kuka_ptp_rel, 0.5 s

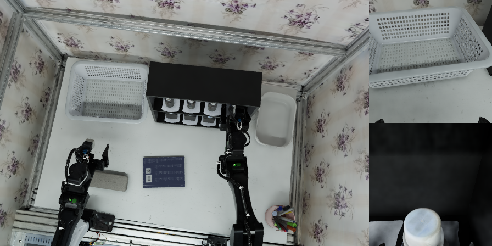R joints 13 101 72 17 8 2, 533 -192 270, 98 10 -18, 10 -100 0, 66. L joints 0 43 30 -11 1 0, 297 301 195, 91 0 -42, 0 -100 0, 74. Camera 157 -62 1481, 22 4 -97, 20 -98 1

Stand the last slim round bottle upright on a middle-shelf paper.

R: PTP_REL {A1 0.16, A2 -1.69, A3 -1.06, A4 -0.37, A5 0.05, A6 0.00}
R: GRIP(66.3)
L: GRIP(74.0)
